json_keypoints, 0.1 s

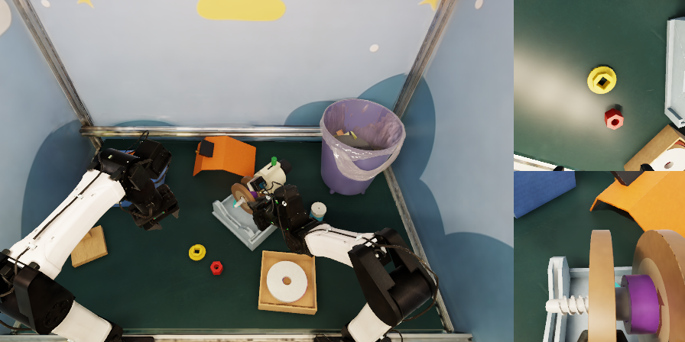R 373 -46 128, 66 61 -44, 68 -73 1, 12. L 269 178 205, 10 -16 -98, 57 -80 19, 45. Camera -133 -43 882, 64 -2 -76, 0 -100 2
{"right": {"points": [294.4, -118.7, 181.5, 362.4, -34.1, 127.9, 384.2, -57.3, 128.4]}, "left": {"points": [256.9, 197.3, 323.0, 287.8, 152.3, 211.4, 250.8, 203.7, 199.1]}}

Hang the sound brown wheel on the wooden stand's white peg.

{"right": {"points": [259.6, -89.0, 182.6, 328.2, -5.2, 129.9, 342.4, -19.3, 129.8]}, "left": {"points": [225.8, 192.0, 338.9, 260.1, 146.8, 228.7, 214.7, 187.0, 215.6]}}
